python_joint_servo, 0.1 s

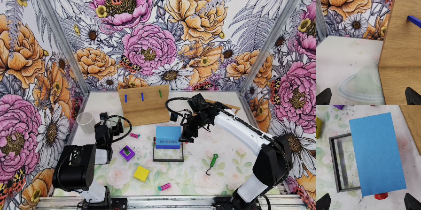R joints 30 96 82 -56 -22 -43, 294 -59 169, 9 48 -87, 98 -21 -1, 92. L joints 2 91 21 56 -1 -5, 397 319 120, 97 6 -24, 8 -99 7, 93. Camera -134 67 880, 65 -1 -76, -1 -100 0
right.servo_j([0.519, 1.681, 1.427, -0.975, -0.389, -0.759])
right.gripper.move(0.092)
left.servo_j([0.037, 1.586, 0.368, 0.973, -0.022, -0.082])
left.gripper.move(0.093)

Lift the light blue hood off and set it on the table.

right.servo_j([0.566, 1.789, 1.547, -1.000, -0.394, -0.792])
right.gripper.move(0.093)
